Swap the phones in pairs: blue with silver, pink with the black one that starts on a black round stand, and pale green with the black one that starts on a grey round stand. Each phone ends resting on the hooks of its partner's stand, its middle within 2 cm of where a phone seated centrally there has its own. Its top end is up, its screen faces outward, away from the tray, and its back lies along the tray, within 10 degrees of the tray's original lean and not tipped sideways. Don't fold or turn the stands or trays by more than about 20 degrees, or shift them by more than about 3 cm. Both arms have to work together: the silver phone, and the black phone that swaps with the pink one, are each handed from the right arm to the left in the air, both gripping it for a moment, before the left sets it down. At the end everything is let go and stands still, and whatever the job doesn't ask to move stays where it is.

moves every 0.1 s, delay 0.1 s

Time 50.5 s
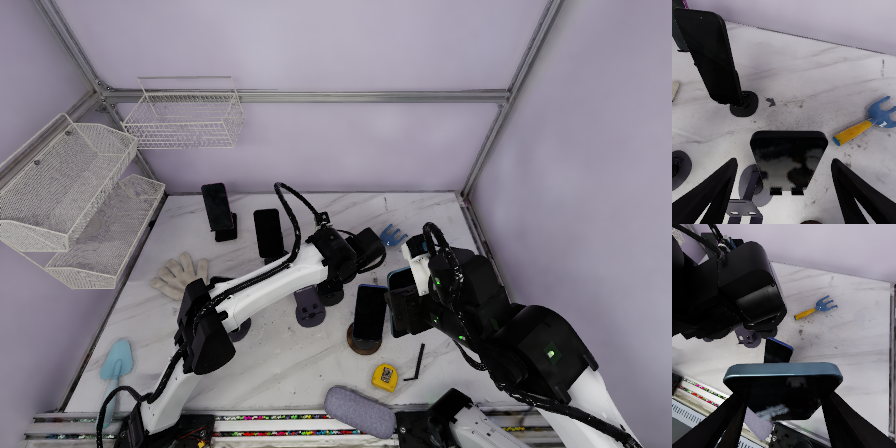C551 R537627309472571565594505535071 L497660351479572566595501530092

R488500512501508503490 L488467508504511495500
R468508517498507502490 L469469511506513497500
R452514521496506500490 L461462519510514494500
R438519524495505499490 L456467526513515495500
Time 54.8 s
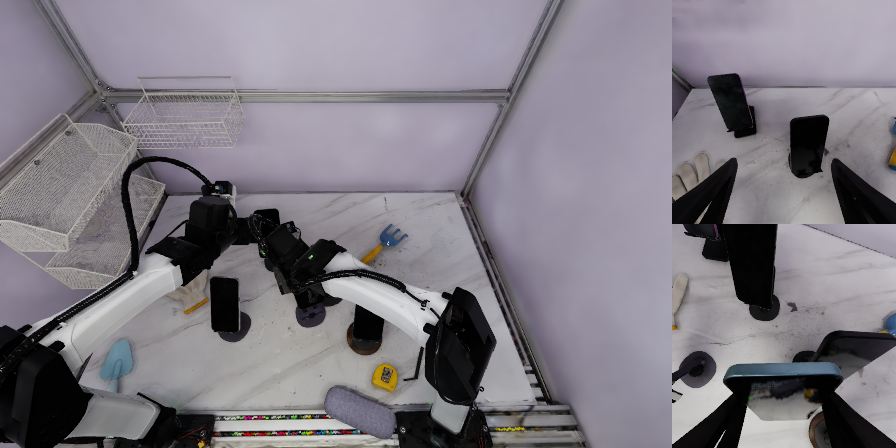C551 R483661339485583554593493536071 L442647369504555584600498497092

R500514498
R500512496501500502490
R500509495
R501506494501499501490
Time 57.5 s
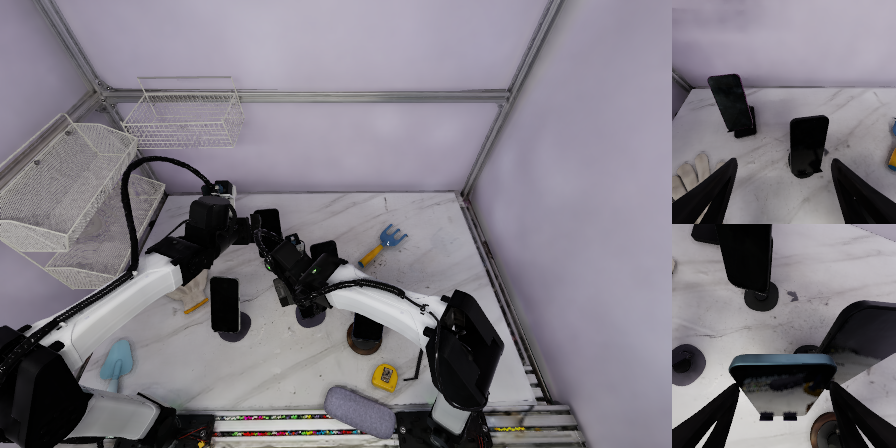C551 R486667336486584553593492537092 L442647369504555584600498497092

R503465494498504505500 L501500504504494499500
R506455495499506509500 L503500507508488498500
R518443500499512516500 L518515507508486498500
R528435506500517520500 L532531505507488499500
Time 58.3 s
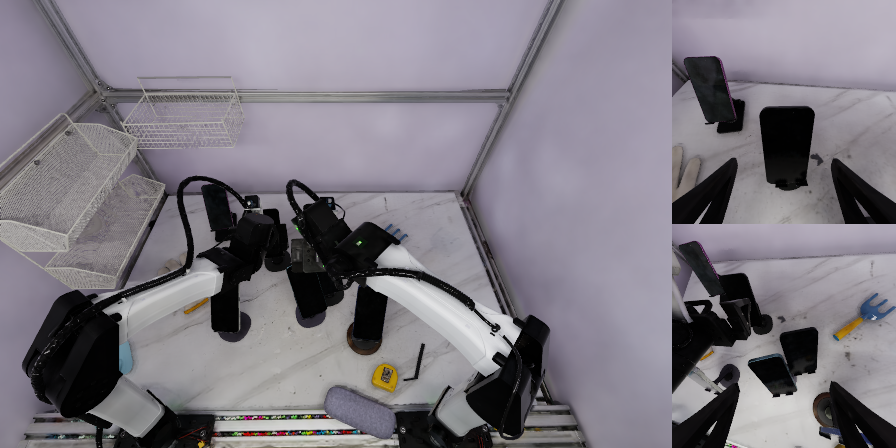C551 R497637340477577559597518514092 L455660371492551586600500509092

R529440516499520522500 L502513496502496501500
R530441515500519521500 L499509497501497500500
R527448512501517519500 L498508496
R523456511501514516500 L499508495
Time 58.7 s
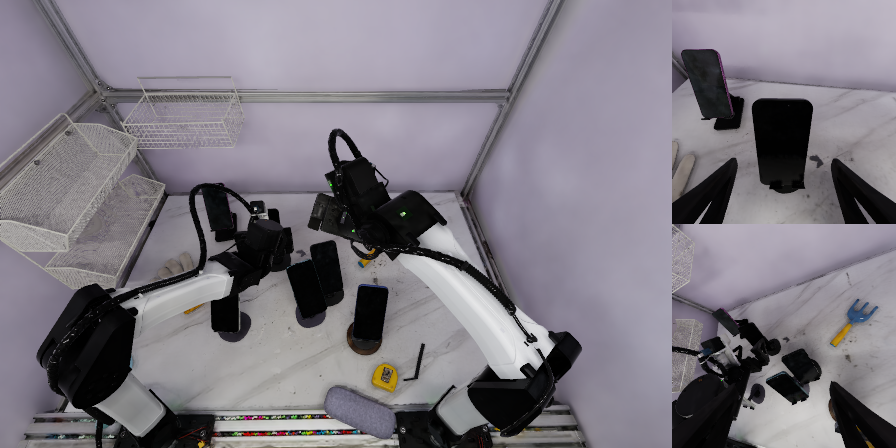C551 R506620347475571566593537495092 L456662371489549587599500512092

R514472508500509511500 L499508495
R509481508499506507500 L499509495
R502494507498503503500 L499508496
R499503505497501501500 L499505497
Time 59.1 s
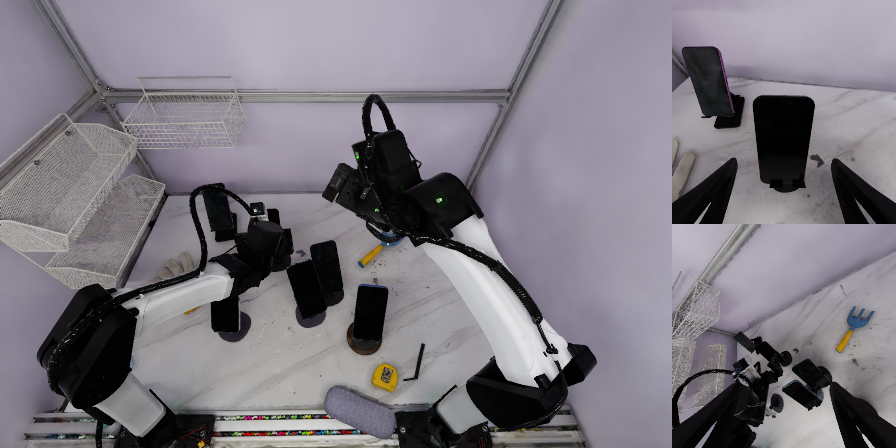C551 R513605350474563573585551486092 L456663370489549587599500513092

R498507503497500500500
R499505502
R499505503
R499504503
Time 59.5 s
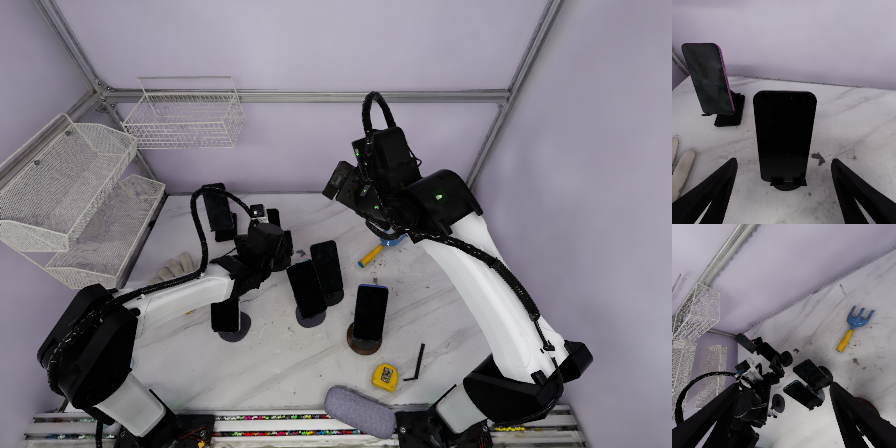C551 R513605350474564573584552485092 L456664369488549586599501513092

R499504503
R498502502
hold
R500497500
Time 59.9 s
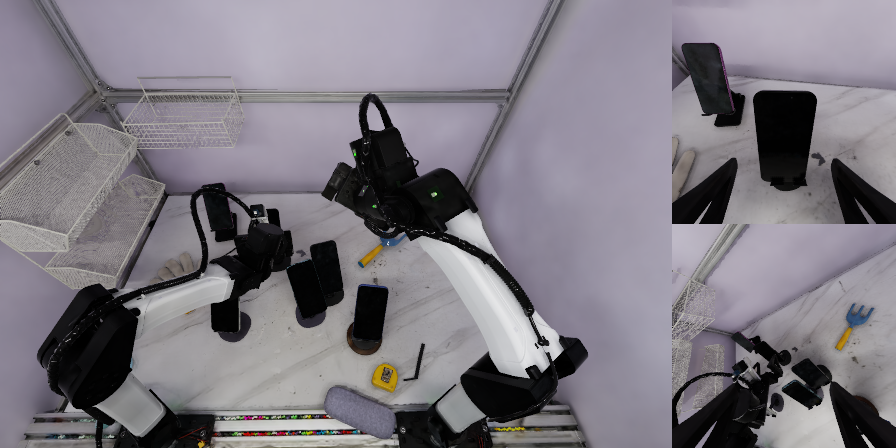C551 R513606351474565571584551484092 L456664369488549586599501513092

R500497500
R500498500
R500498500
R500498500
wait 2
L501502504502501500500
L501505508503501499500
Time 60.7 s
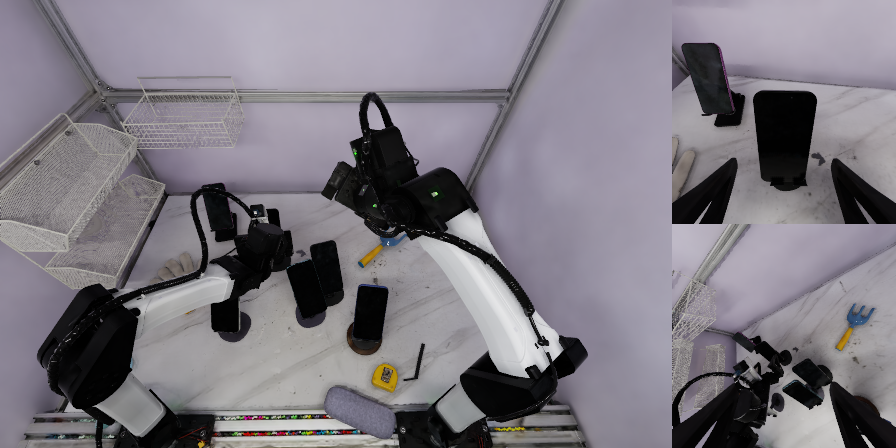C551 R513606351474565571584551484092 L456664369488549586599500513092

L501512510
L501517511
L500521510
L498522510500501500500
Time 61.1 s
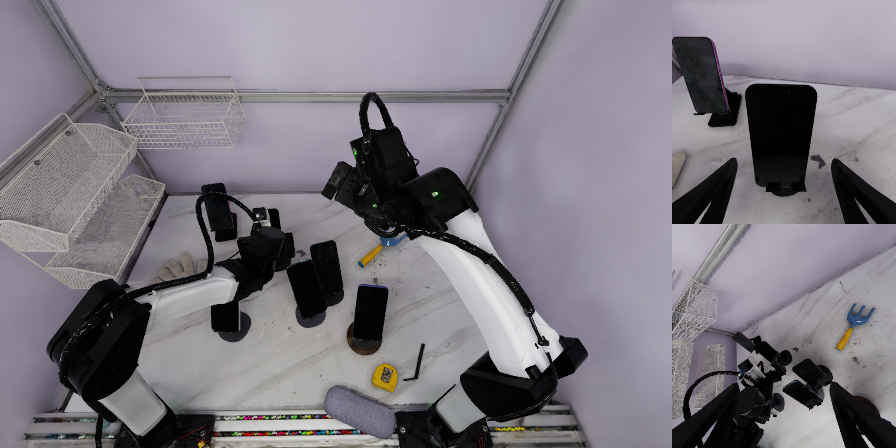C551 R513606351474565571584552484092 L457669371489548587599500513092

L497518509499500500500
L497515507
L498508505
L499504504
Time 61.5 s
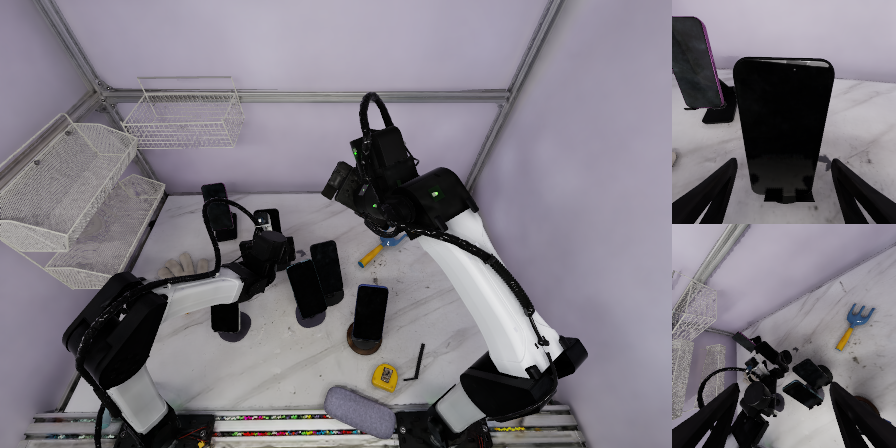C551 R513606351474565571584552484092 L456674372488549587599501513092

L499502504
L499502504
L499503503
L500502501
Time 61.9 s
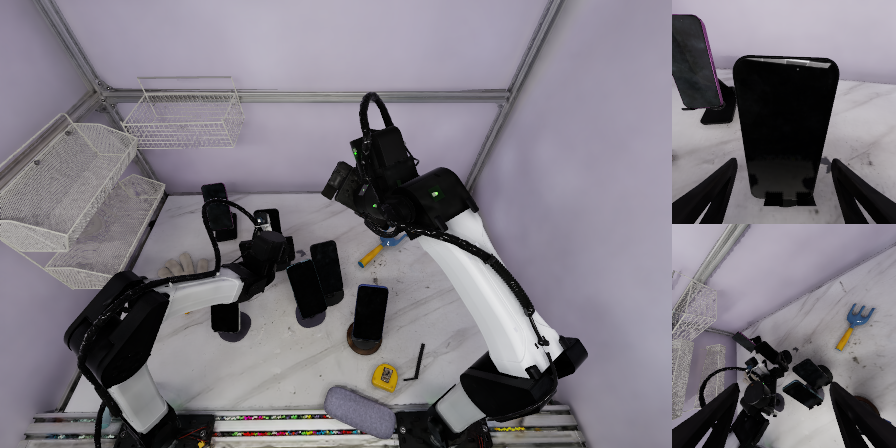C551 R513606351474565571584552484092 L455675373488548587599500513092

hold
hold
hold
hold
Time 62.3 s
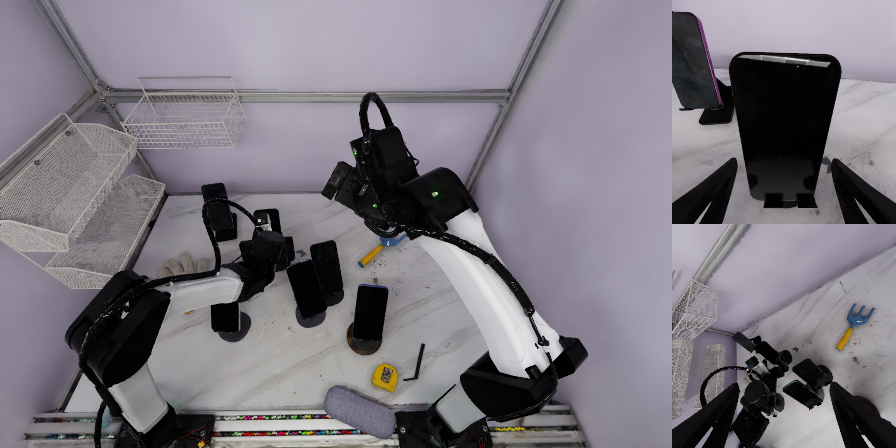C551 R513606351474565571584552484092 L456675373489549587599500513092

R501498501500501501500 L500500500500500501465
R501497502499502502500 L500500500500500501465
R501498502 L500500500500500500482
R501502502 L500500500500500500488
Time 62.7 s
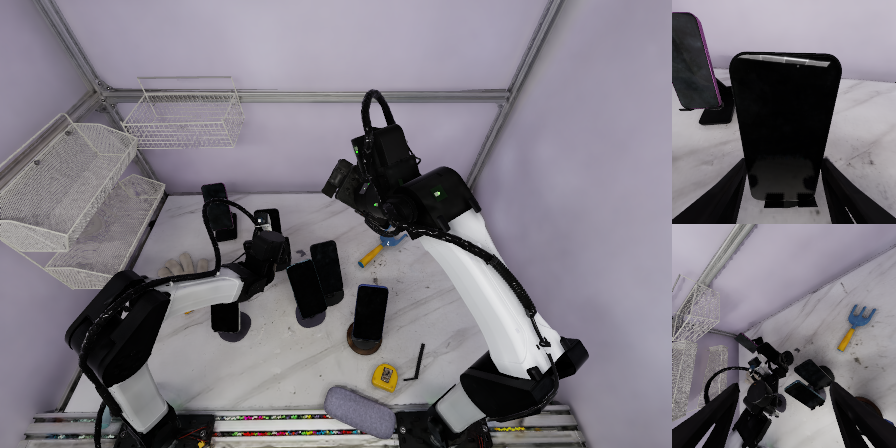C551 R513604351473563573583554484092 L456675373489549587599500512071

R501510501497500499500 L499499500499500501488
R501512501496500498500 L499498501498500502488
R500512501496500498500 L498494502497500502490
R500512501496500498500 L498490503496500502490
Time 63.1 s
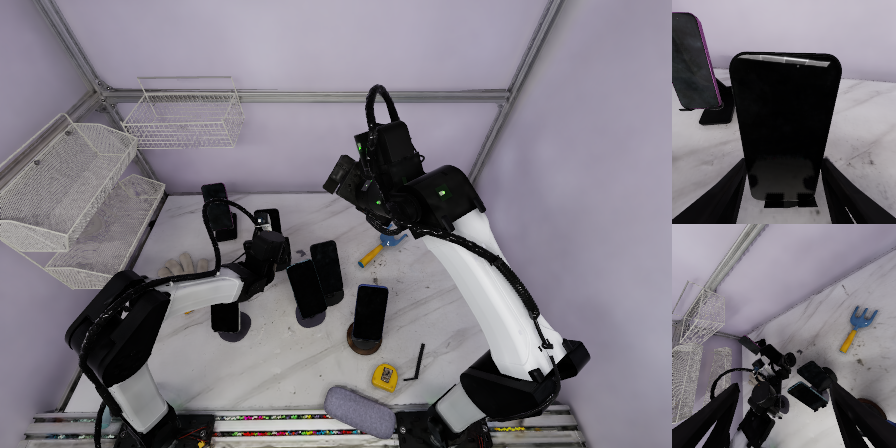C551 R513602351473562574582555484092 L456675373489549587599501512071

R500512501496500498500 L497482505497500502490
R500510500497500498500 L496473506
R500508500 L500455508504501502490
R499505499 L505436509510503502490
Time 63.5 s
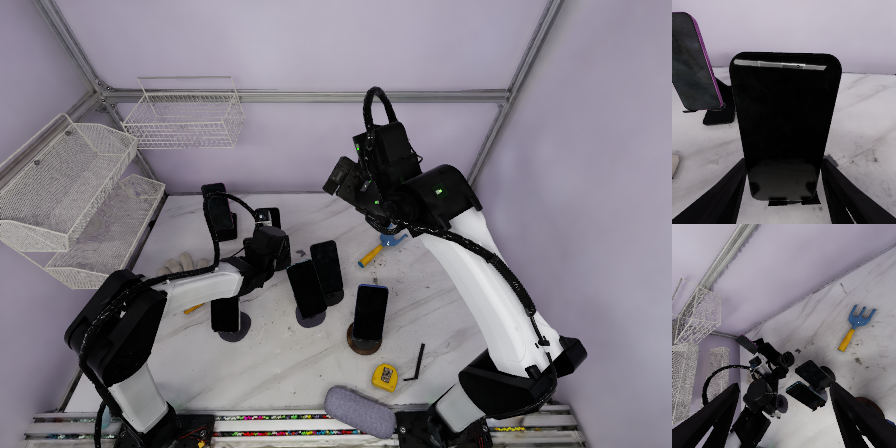C551 R513604352474564572583553483092 L455675374488553584599505511071

R499503499 L516414503519508503490
L525398497527513504490
L534393490533517505490
L540396485537519506490
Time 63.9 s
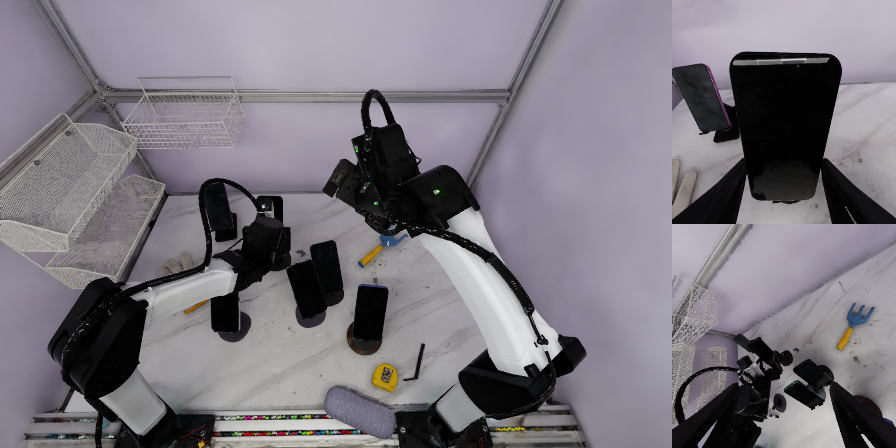C551 R513605351474565572583553482092 L459659374493544590599510502071

L542412481538519509490
L543421480538518511490
L547431480538517512490
L550436481539517512490
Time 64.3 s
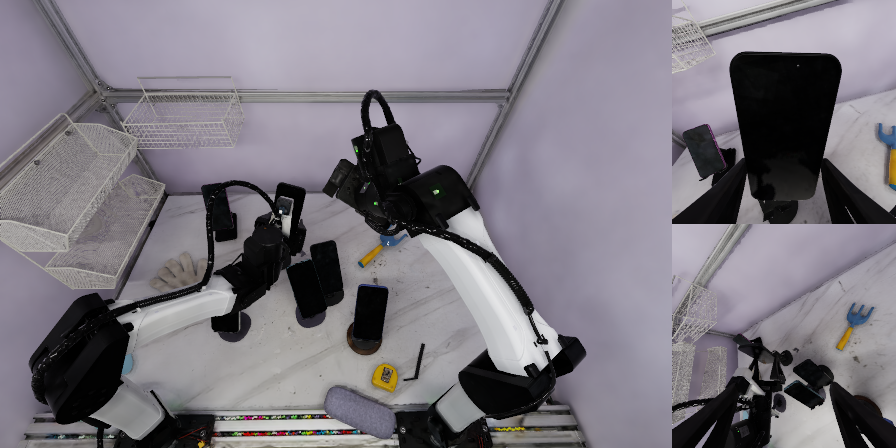C551 R513605351474565571583553482092 L473642369511517598595526485071

L553449486536515512490
L554464488531514513490
L547467490526511511490
L541458491524509506490
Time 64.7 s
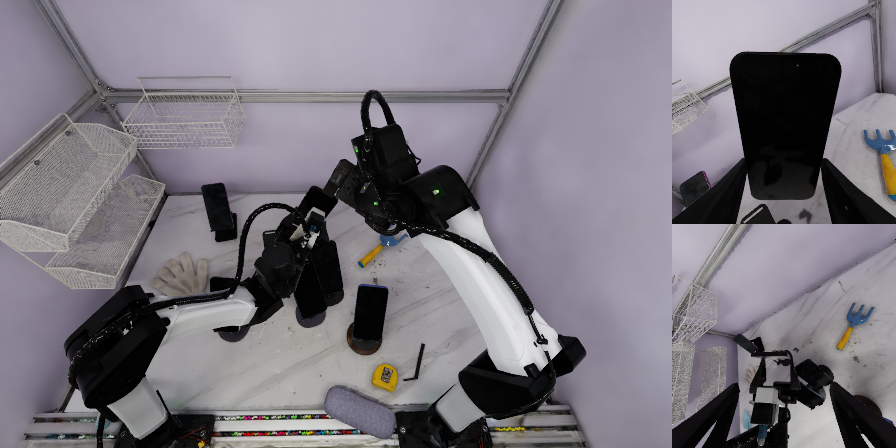C551 R513605351474565571583553482092 L490639365526497596585548478071

L529447492521506499490
L521445492518505494490
L511454493513503492490
L507464495510503492490
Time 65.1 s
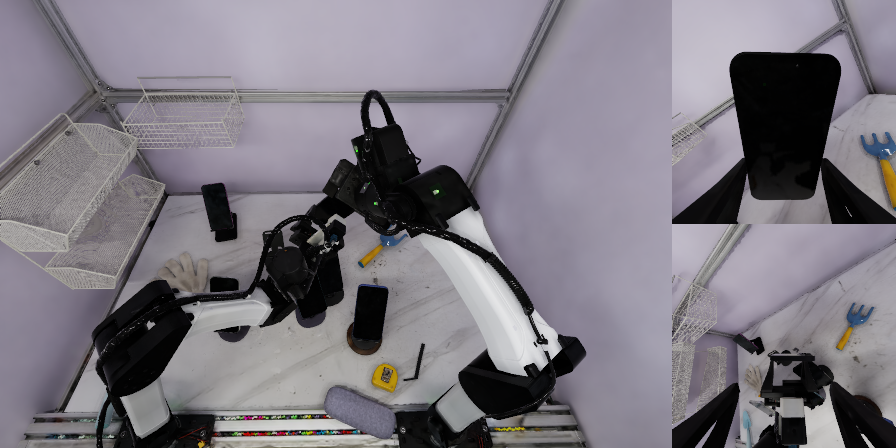C551 R513605351474565571583553482092 L499634364533487594579558480071

L505471496508502493490
L505473496507503493490
L504473496506503493490
L504471496506503492490
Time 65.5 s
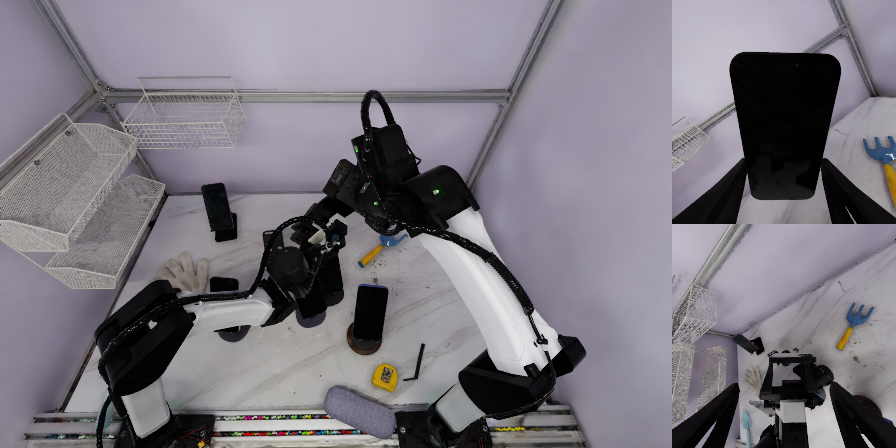C551 R513605351475565571583552482092 L499633364533485593579558481071

L503474496506502493490
L502480496504502494490
L501488497502501497490
L500495498
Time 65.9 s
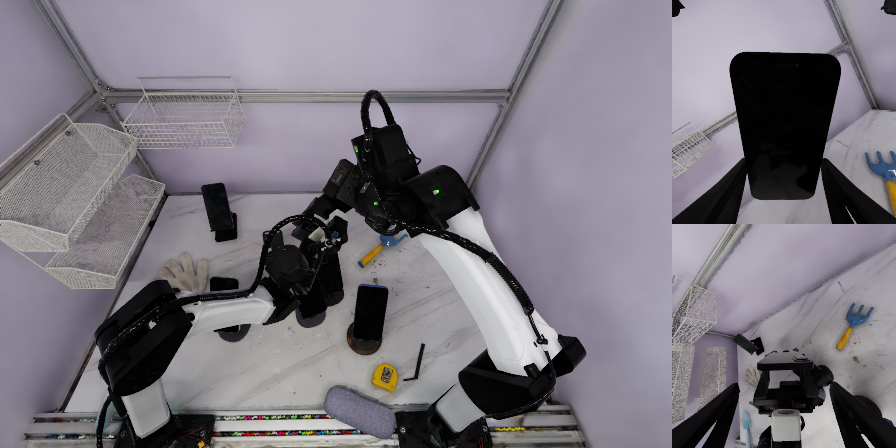C551 R513605352475565572583552482092 L500627364533479592582555483071

L499496499
L499497499
L498497500
L498497500
L498497500
L498497500
L499498500
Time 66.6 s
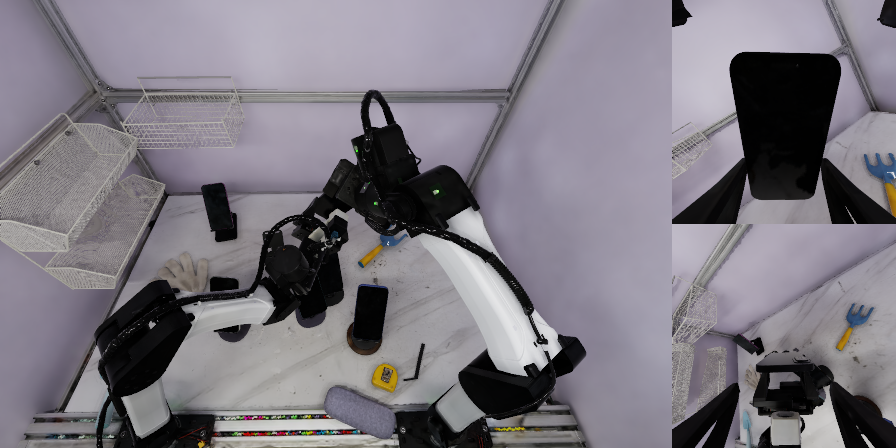C551 R513605352475565572583552482092 L501627363534478592582554483071

hold
L500502501
L500503501
hold
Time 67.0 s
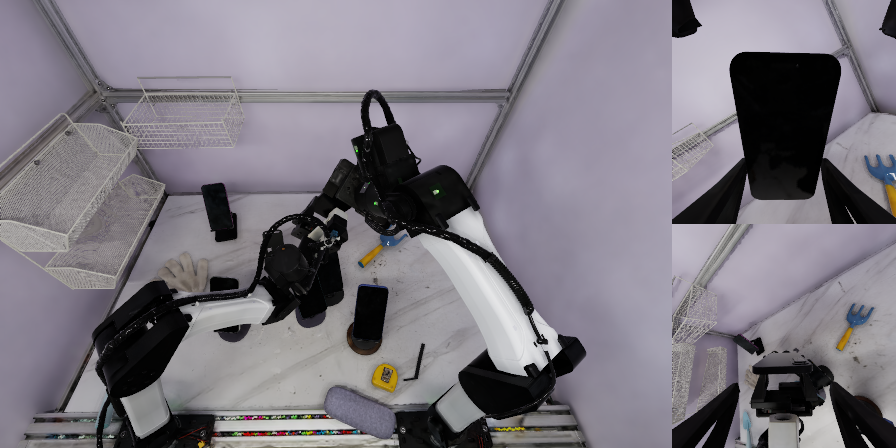C551 R513605352475565572583553482092 L500626363534478592582554483071

hold
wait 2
R497501507501499501500
R494503513503498502500
R492510517502498502500
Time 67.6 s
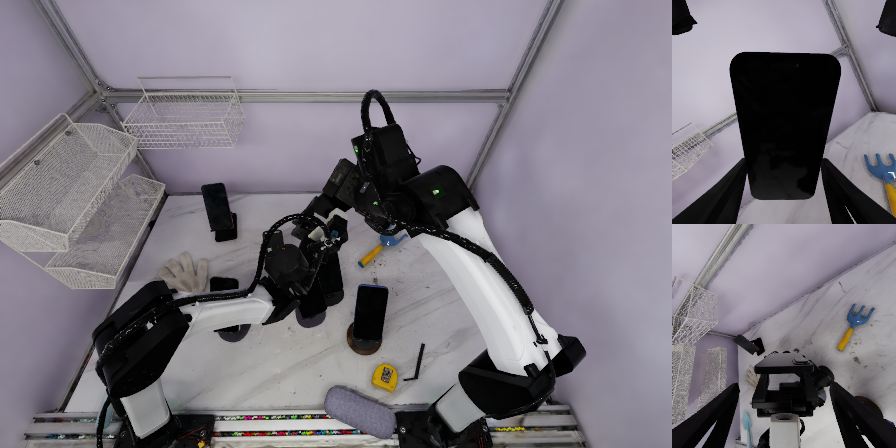C551 R513605352474564572583553482092 L501626363534479592582554482071

R491516519
R493514516500498500500
R494513514
R494510511
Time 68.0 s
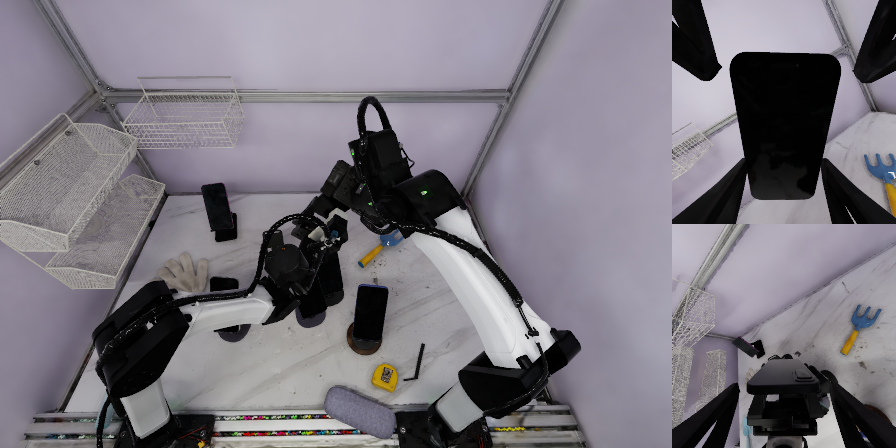C551 R512609356474563573582554482092 L501626363534479592582554482071

R495510508498498499500
R496506506498498499500
R496505504498497499500
R497503503
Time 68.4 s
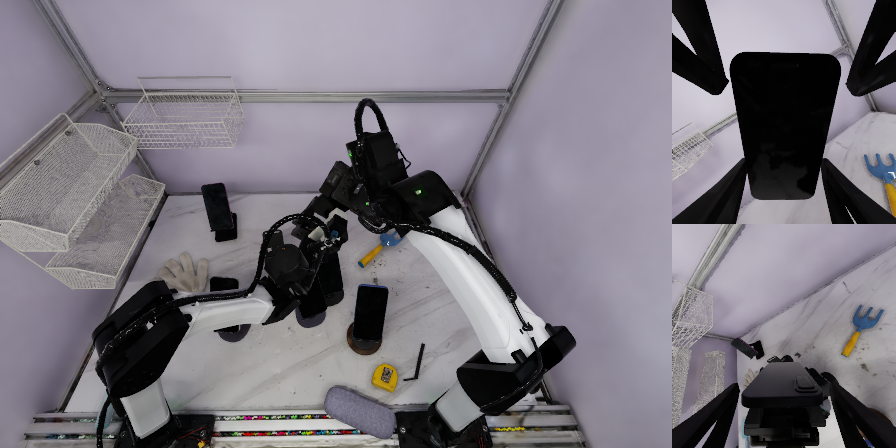C551 R511611358474564572583553482092 L501626363534479592582554482071

R497501502
R497500502
R498501501
hold
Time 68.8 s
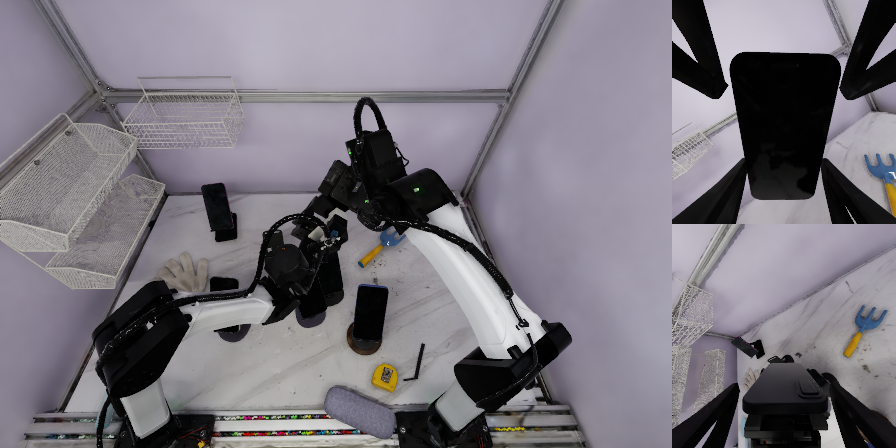C551 R510611359473564572583553484092 L500626363533479592582554483071

R501502499
R501502499
hold
hold
